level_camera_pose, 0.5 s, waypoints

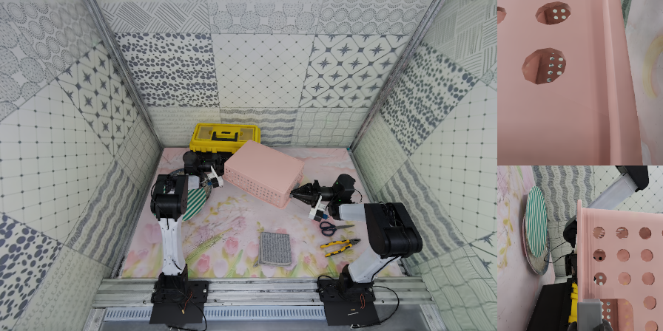R 182 687 420, -100 -1 1, 1 -100 9, 14. L -62 699 572, 100 -2 1, 2 100 -9, 13. Camera 882, 0 77 63, 100 -1 0
R545672355400499501501400509014 L485675393600498501502600491013

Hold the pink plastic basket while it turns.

R545672355400499501501400502000 L485673394600497502503600497000
